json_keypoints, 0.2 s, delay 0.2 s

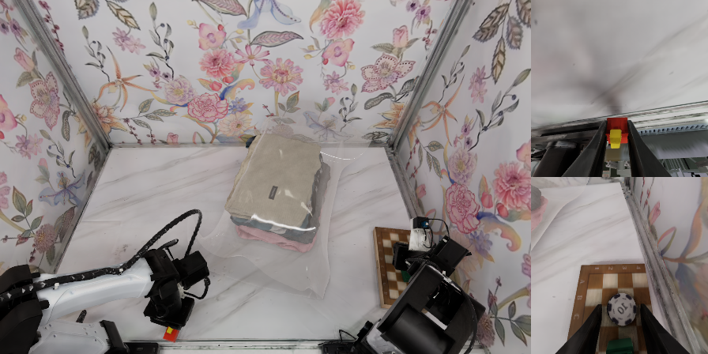R 272 -469 55, 73 -11 -67, -15 -99 -1, 53. L 75 170 41, -20 6 -98, -23 -97 -1, 27. Camera -133 -67 876, 64 0 -77, 0 -100 -1
{"right": {"points": [183.9, -456.5, 135.7, 277.1, -433.2, 55.1, 266.1, -505.1, 54.5]}, "left": {"points": [98.4, 162.9, 158.9, 69.3, 147.1, 41.2, 80.3, 192.7, 41.7]}}

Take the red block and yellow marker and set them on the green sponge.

{"right": {"points": [190.1, -428.4, 197.5, 284.4, -406.7, 117.5, 271.9, -479.2, 117.0]}, "left": {"points": [128.0, 132.9, 179.9, 103.3, 114.7, 62.5, 101.2, 150.8, 62.9]}}
